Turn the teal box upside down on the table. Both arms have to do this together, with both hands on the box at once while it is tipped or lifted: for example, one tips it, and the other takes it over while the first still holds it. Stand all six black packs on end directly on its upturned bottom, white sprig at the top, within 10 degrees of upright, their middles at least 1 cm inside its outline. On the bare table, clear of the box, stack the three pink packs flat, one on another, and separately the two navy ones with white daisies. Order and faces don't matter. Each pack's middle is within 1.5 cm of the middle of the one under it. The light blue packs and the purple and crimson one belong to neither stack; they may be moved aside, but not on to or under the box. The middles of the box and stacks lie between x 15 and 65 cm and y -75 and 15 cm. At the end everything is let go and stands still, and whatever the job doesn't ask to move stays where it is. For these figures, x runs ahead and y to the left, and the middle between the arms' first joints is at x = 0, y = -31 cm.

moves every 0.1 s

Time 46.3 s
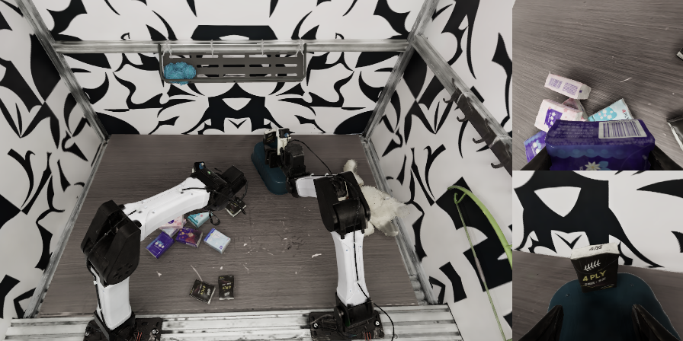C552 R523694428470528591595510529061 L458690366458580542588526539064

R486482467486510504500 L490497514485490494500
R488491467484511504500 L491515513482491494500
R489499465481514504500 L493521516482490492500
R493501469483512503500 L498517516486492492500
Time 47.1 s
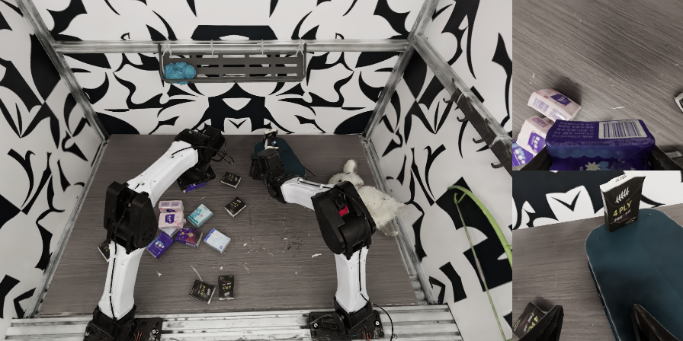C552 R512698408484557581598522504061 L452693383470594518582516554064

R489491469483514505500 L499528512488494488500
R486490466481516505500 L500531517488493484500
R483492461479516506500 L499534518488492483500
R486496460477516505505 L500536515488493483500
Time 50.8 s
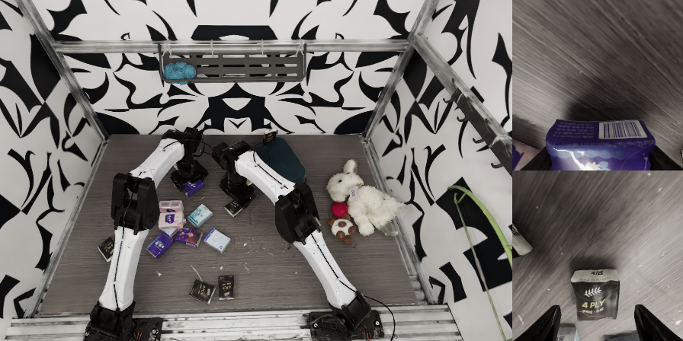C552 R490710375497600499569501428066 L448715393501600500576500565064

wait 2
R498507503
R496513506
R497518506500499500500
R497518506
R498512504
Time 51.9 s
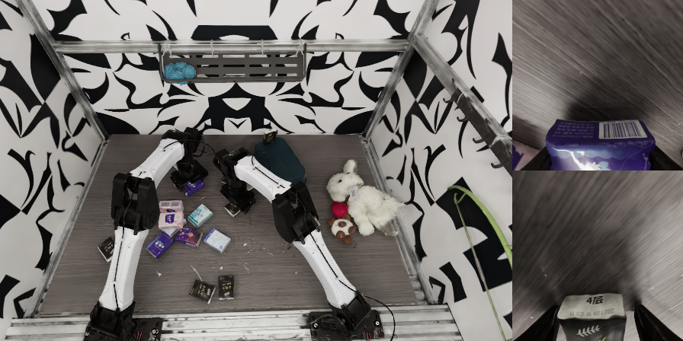C552 R491718375498600497569499428065 L448715394500600500576500565064

R498499502502499501495 L500512509505500505500
R499499501502499501493 L499514502505500505500
L500514494504500505500
R500499500501499500490 L501505495504500503524
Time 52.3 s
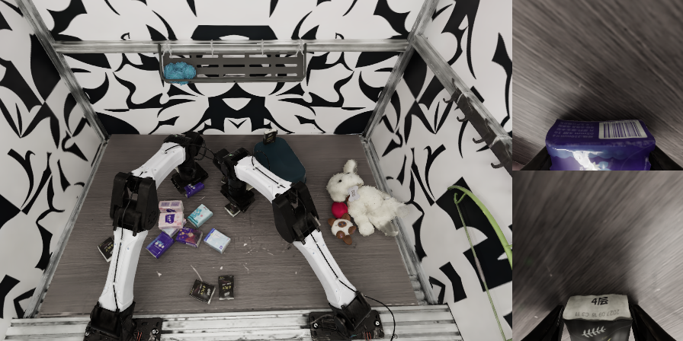C552 R490718375497600498569501428056 L447719394496600505577500564068

R501499499500499500490 L501503495501499502524
R501498499500499500490 L501504496499499502514
R501498499500499500490 L499504495
R501499499500500500490 L499504495
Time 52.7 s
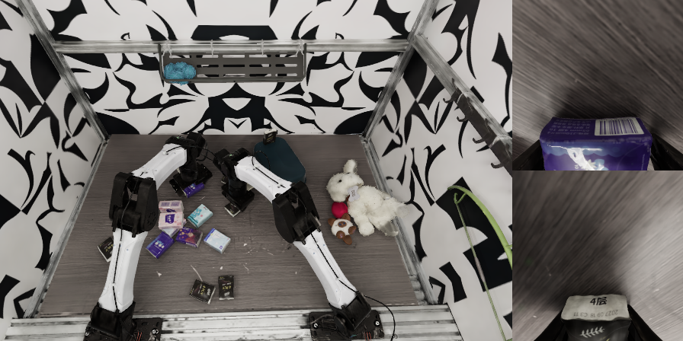C552 R490718375497600498570501428041 L448719394496600507577499564087

R500499500500500500490 L498504496
R500498500500500500490 L498504496
R500498500500500500490 L498504496
R500499500500500500495 L499503496
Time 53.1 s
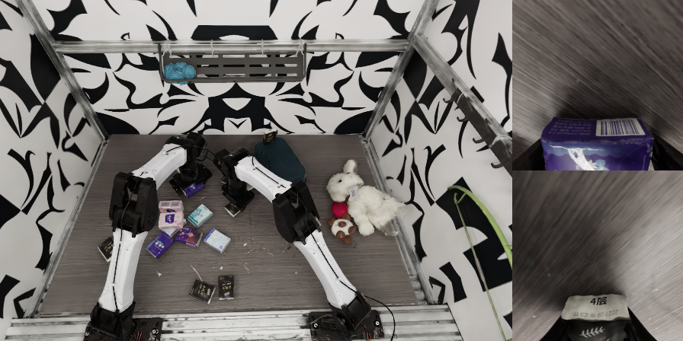C552 R490718375497600498570501428037 L448719394495600507576499565087

R500499500500500500495 L499503496
R501495499501500500495 L499503497
R502492498501500500505 L499503498
R503484497 L500503499
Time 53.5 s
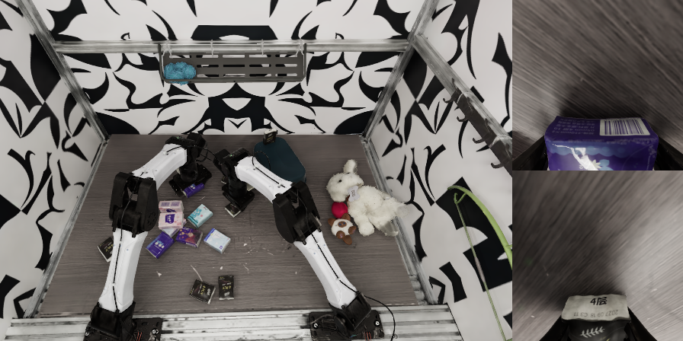C552 R491718375497600498570501428037 L448719394494600506576500565087

R504475496502499499500 L500503499
R504467497503499499500 L500502499
R503459499505498500500 L500502499
R504450511510497500500 L500503499
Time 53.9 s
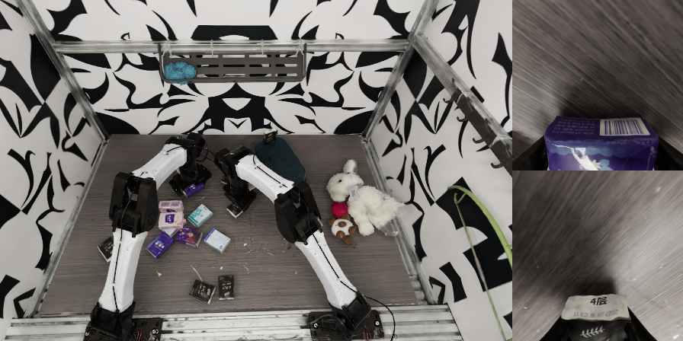C552 R493714373499600497570498429037 L448719394494600506576500565087

R505446520514495500500 L500502499
R508446529518492499500 L500500498
R512449533519491497500 L500498497
R514456532518491497500 L499497497
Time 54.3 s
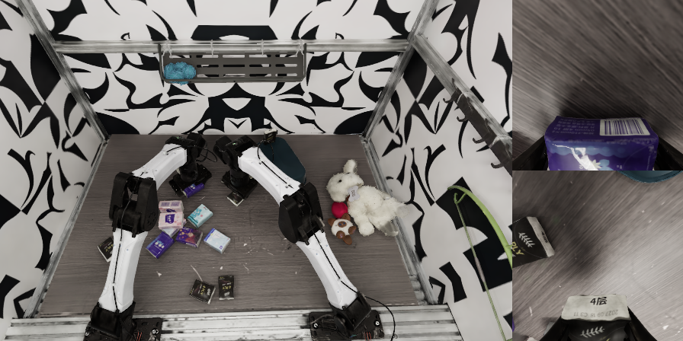C552 R494702380499600510575507435037 L448719394495600506576500565087

R518459536520491496500 L499492496499501500500
R520463537521489495500 L499487495
R516466534520490497500 L499486494
R516463539524489498500 L501478493499503500500
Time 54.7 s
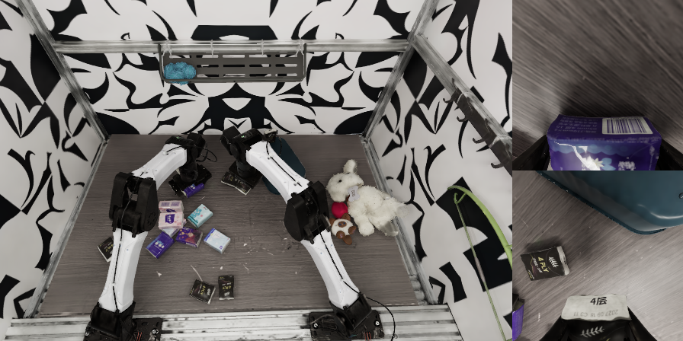C552 R500696387503598522582510443037 L448719393494600505576501565087

R516462543526488498500 L502470493500505500500
R511466539524490499500 L503470494501505500500
R511464544527490499500 L510460495503511499500
R513464546529488498500 L516449494505515498500
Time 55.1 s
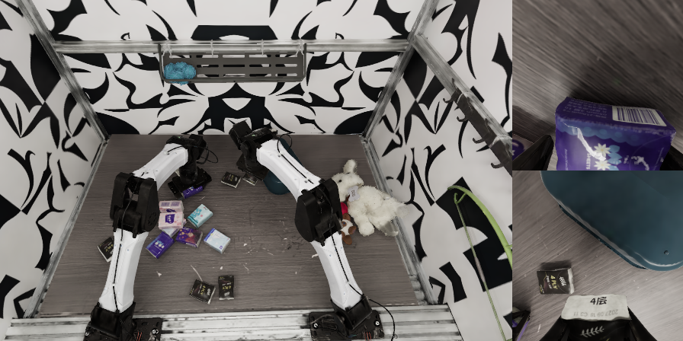C552 R506692395502593537588515455037 L448718388492600497579508561087

R516463548531486498500 L522442489505522498500
R517458552534486498500 L527436486506526498500
R509459545529490500500 L521441492508520497500
R507458545531489500500 L519446488508521497500
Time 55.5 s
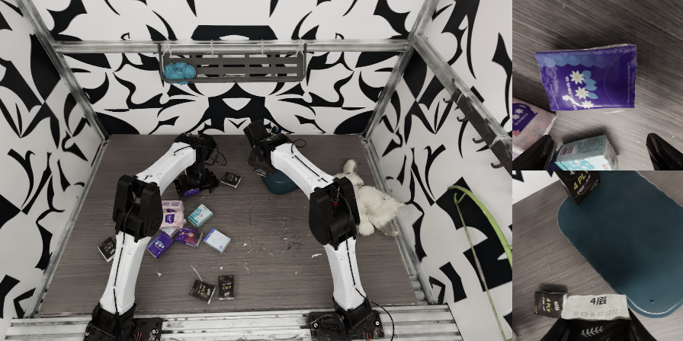C552 R514690404500585553593519469037 L456710381491599495590510542087

R508458545532487500500 L517452482507523497500
R512460543533486498500 L516457472506526497500
R513455546536485499500 L515461467505528497500
R505453540531488501500 L514466480507521496500
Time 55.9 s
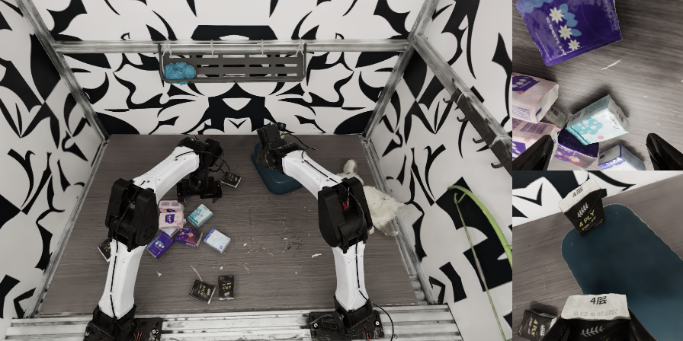C552 R521690412497574567597519484037 L459705369488599493597513519087

R501452537532487502500 L514469483508522495500
R500450537533485502500 L514472482508523495500
R503453535535483501500 L512474474507526495496
R506452537537483500500 L515472474508528495500
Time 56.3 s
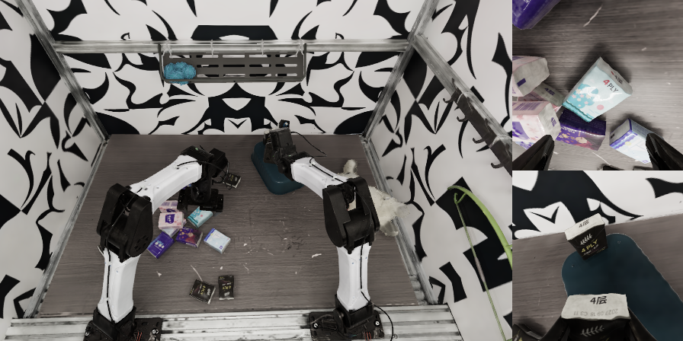C552 R525689419488561578598518501037 L462704358486599492599514497084

R508451536539483500500 L517474474508530494495
R505449534540481500500 L516476476507530493500
R502454530540480499500 L514480477506529493500
R501461527539480498500 L513481477506529493500
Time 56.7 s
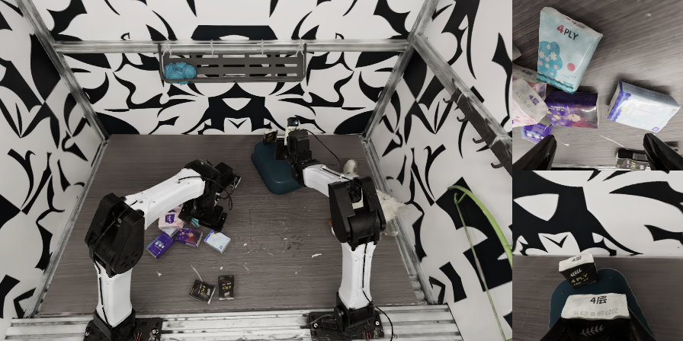C552 R530685426479542588598515516037 L464702346484598492595513472081

R500475523537481497500 L514482478506529493495
R500485518534482497500 L514483478506530493495
R500491513530485498500 L514484480506530492495
R500492509526487499500 L512485480505529492500
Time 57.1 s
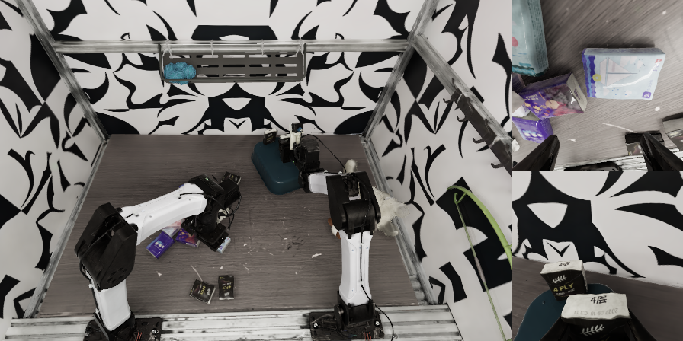C552 R534689432467523592594507532037 L466703335481598493583512445075

R497490506521491500500 L512486481505529492500
R495489503517493501500 L513487482504529492500
R494485501514495501500 L513488482504529492495
R495486501511496501500 L513489482503529492495
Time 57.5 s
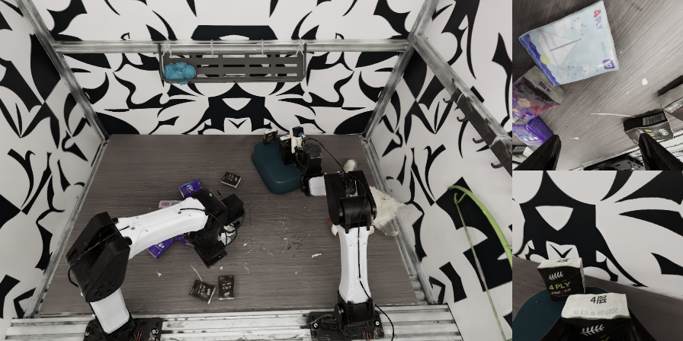C552 R535691434462513591592502538037 L467704324479598495561509421071

R496486500509497501500 L513490482503529492500
R497487501508498501500 L513490483503529491500
R497488501508498502500 L512491484502529491500
R498488501508498502500 L512492485502529491500
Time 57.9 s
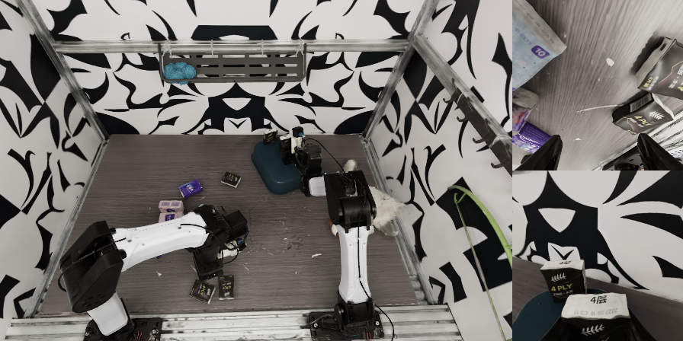C552 R534691434461512591592502539037 L467705316477597497539507408070

R498489501507498501500 L512492486502529491500
R499489501506499501500 L513493485501530491500
R499490501504500501500 L512494486501529491500
R499493500503500501500 L513494486500529491500
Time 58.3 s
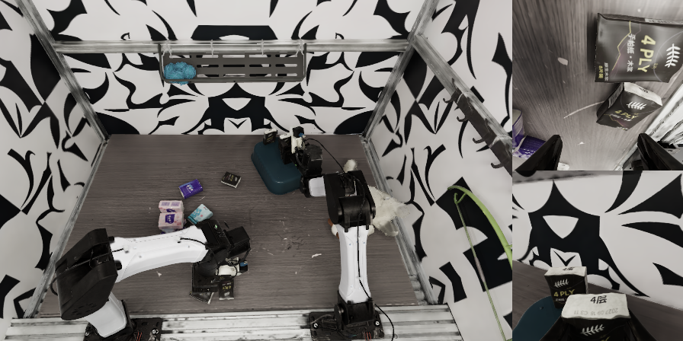C552 R534689434459506591591501541037 L466708308475597500508502400070

R500497500 L512495487500529491500
L512495488500528490500
L512493493501521490500
L513493495501519490500
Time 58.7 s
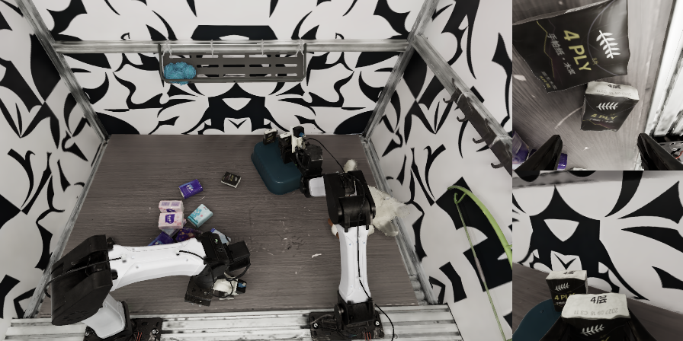C552 R534687434459505591591500541037 L465709303474597502486498401070

L514494497501517490500
L513494496501516490500
L513494497501514490500
L513493498501512489500
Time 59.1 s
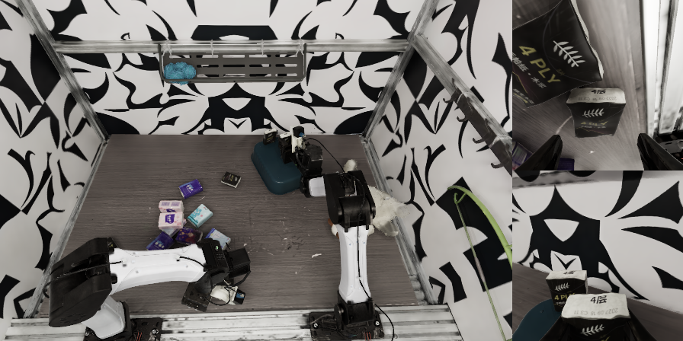C552 R534688434459505591591500541037 L465711301474596504470496405070

L513495500501508489500
L512497502501505489500
L513496503502503489500
L514494503502502489500
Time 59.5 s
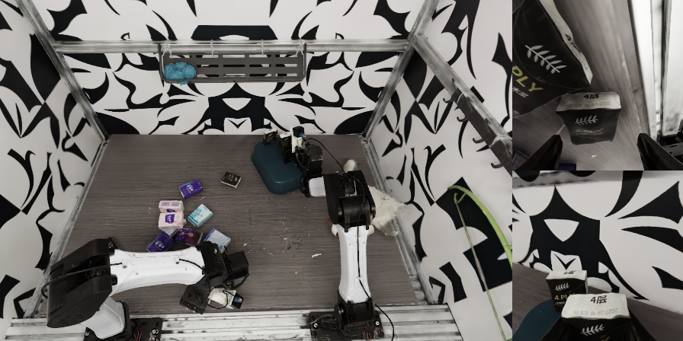C552 R534688434459505591591500541037 L464713300474597504466495406070

L515491503502502489500
L515490503502502489500
L515490503502502489500
L514490503502502489500
